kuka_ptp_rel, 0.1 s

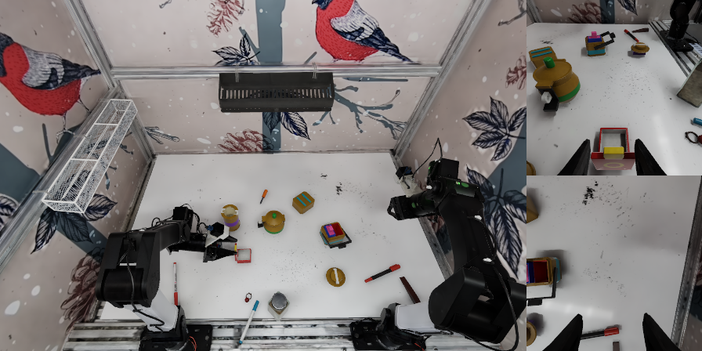R joints -18 81 76 -62 -11 -26, 312 -375 189, 41 7 -91, 17 -99 0, 53. L joints 2 94 41 -33 70 87, 244 149 87, 3 -94 -35, -100 -3 0, 40. Camera -119 49 883, 64 0 -77, -1 -100 -1

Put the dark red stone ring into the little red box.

R: GRIP(52.2)
L: PTP_REL {A1 2.46, A2 1.57, A3 2.67, A4 -7.27, A5 -2.22, A6 3.92}
L: GRIP(40.2)
